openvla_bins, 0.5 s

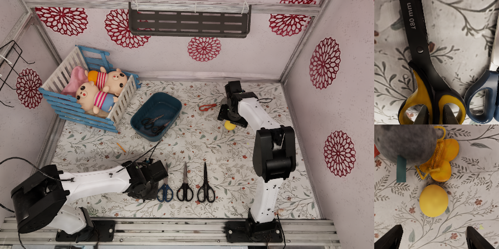R 202 -19 1002, 9 25 96, 94 30 -17, 79. L -157 270 884, 2 47 88, 99 9 -7, 15. Camera 918, 2 -53 -85

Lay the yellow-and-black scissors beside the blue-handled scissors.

128 128 128 128 128 128 216 128 128 128 129 128 129 0
